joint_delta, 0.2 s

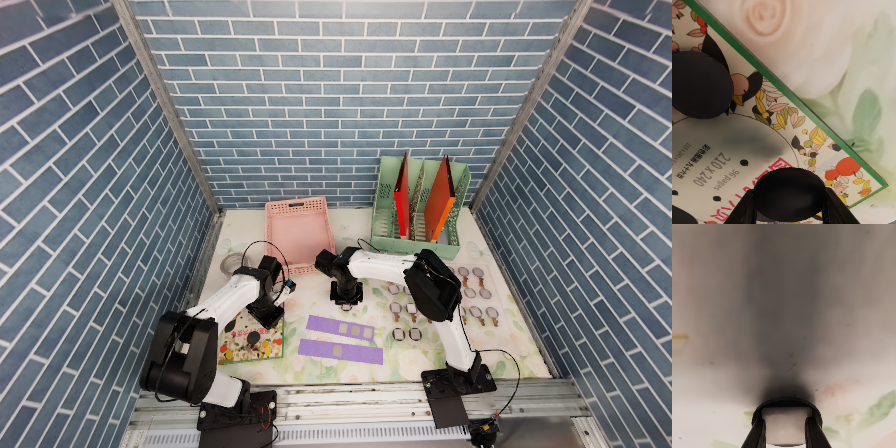R joints 47 121 88 -59 0 57, 263 -22 25, -3 -3 -100, -17 -99 4, 24. L joints -20 85 51 -56 0 25, 217 227 59, -2 0 -100, -71 -71 1, 39. Camera -139 68 891, 66 -8 -75, -11 -99 1

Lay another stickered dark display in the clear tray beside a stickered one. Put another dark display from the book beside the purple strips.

R499475511482499499495 L501500512495498501496
